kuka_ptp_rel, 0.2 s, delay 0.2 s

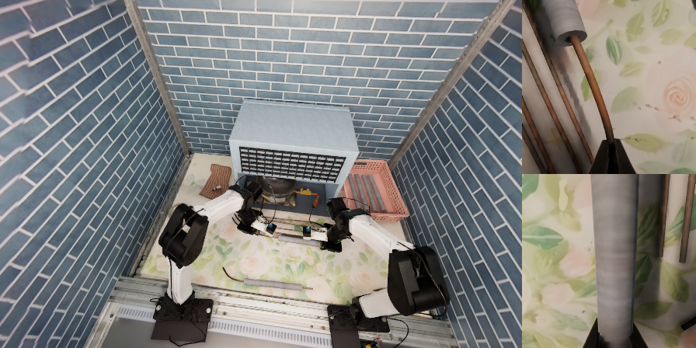R joints 13 88 52 -51 -13 -69, 240 -211 62, -1 22 -98, 99 -12 -3, 19. L joints -32 112 81 -57 22 85, 278 61 73, -17 -32 -93, -89 46 1, 5. Camera -92 29 906, 64 3 -77, 4 -100 0

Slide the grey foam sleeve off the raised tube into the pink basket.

R: PTP_REL {A1 -4.16, A2 0.29, A3 0.20, A4 -0.85, A5 -0.01, A6 -4.45}
R: GRIP(13.8)
L: PTP_REL {A1 1.86, A2 -0.58, A3 -0.59, A4 -0.79, A5 -0.06, A6 2.02}
L: GRIP(0.0)
